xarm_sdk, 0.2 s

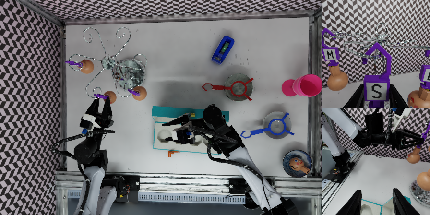R 273 55 255, -18 97 -17, 98 19 5, 45. L 389 284 271, 95 -27 14, -28 -96 0, 31. Camera 377 -4 1071, -2 10 -99, -1 -100 -10
right.set_servo_cartesian([273.3, 55.0, 255.1, 163.5, -80.0, 117.2])
right.set_gripper_position(411)
left.set_servo_cartesian([389.0, 284.0, 271.3, -0.1, -81.8, 164.0])
left.set_gripper_position(285)

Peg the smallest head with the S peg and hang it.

right.set_servo_cartesian([256.0, -37.6, 231.9, 166.9, -60.5, 100.5])
right.set_gripper_position(409)
left.set_servo_cartesian([389.9, 284.1, 266.9, 1.0, -82.2, 162.9])
left.set_gripper_position(0)
